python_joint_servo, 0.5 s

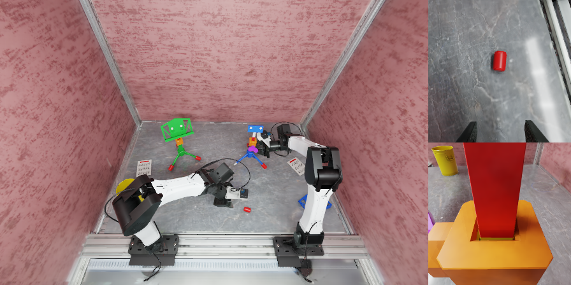R joints 0 122 85 -33 -72 -69, 433 -139 142, 9 95 -31, 100 -9 2, 20. L joints -53 92 55 -27 23 43, 166 -24 90, -7 -56 -83, -98 18 -4, 46. Camera -120 75 863, 63 -2 -78, 0 -100 3
right.servo_j([0.009, 2.122, 1.488, -0.572, -1.261, -1.208])
right.gripper.move(0.020)
left.servo_j([-0.929, 1.614, 0.966, -0.470, 0.410, 0.748])
left.gripper.move(0.046)

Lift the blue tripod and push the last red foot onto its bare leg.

right.servo_j([0.010, 2.128, 1.491, -0.578, -1.255, -1.210])
right.gripper.move(0.007)
left.servo_j([-1.014, 1.828, 1.136, -0.476, 0.372, 0.753])
left.gripper.move(0.047)
